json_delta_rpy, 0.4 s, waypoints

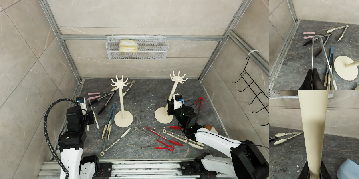R 357 -161 198, 95 28 -16, 28 -96 -1, 18. L 249 341 245, 82 11 -56, 14 -99 0, 3. Camera -115 85 886, 64 -2 -77, -1 -100 1

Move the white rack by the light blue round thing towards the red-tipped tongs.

{"right": {"position": {"x": 1.6, "y": -1.5, "z": -13.6}, "rotation": {"roll": -1.1, "pitch": 0.1, "yaw": -0.5}, "grip": 0.00}, "left": {"position": {"x": 0.1, "y": -0.1, "z": -0.2}, "grip": 0.00}}
